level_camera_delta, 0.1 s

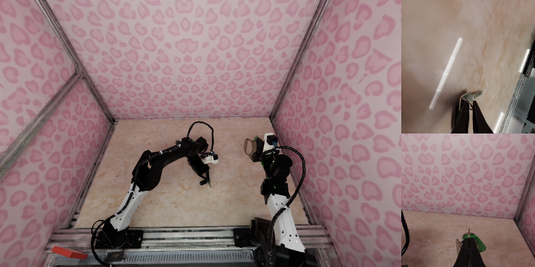R 255 611 460, -15 2 99, 99 1 15, 1. L 26 860 393, 48 74 -46, 40 -65 -64, 6. Camera 885, -1 77 64, 100 1 0

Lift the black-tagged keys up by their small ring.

R500500500500500500499 L501500499500500500496
